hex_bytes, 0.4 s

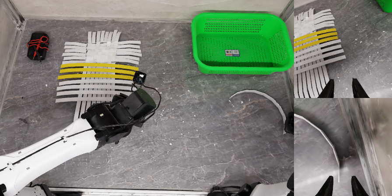R 518 812 248, 15 95 26, 94 -5 -35, 28. L -39 695 290, 12 76 64, 94 12 -31, 28. Camera 859, 1 92 40, 100 -1 0

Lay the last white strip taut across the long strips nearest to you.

8037F87FD7FF7FA7F9ADB7FB7FE7FE8127FE80AAE5
